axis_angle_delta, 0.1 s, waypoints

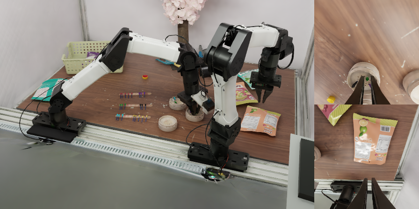R 204 -415 139, 4 1 -100, 1 -100 -1, 11. L 197 -179 40, 3 -16 -99, -76 63 -13, 14. Camera -916 -390 828, 79 26 -56, 31 -95 0

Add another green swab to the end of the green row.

right position: 0.0 0.1 0.0; rotation: -0.04 -0.07 -1.00 0.8; gripper: 1.1
left position: 0.2 0.0 0.1; rotation: -0.61 0.09 0.79 0.9; gripper: 1.5
